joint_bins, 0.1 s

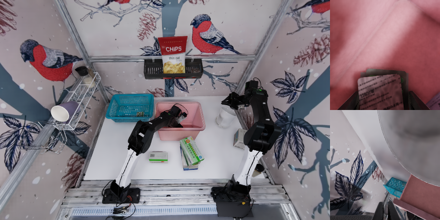R joints -16 122 124 -66 -38 90, 501 -340 226, 50 51 -70, -87 25 -43, 4. L joints -34 136 107 -34 9 17, 443 -37 17, 27 -36 -89, -81 -59 0, 59. Camera -122 61 886, 65 0 -76, -1 -100 0

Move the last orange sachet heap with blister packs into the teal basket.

131 126 126 129 127 117 13 128 125 131 121 129 130 156
